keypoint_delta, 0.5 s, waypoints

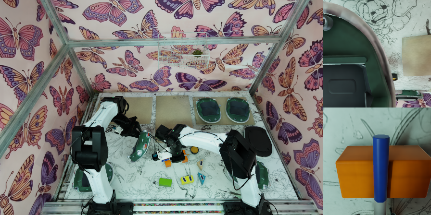R 54 844 350, 1 100 0, -24 0 97, 25. L -125 753 436, 58 80 -16, 24 2 97, 21. Camera 883, -1 77 63, 100 2 0

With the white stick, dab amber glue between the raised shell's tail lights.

R501500499493501526506500476 L500500500495499480505500520
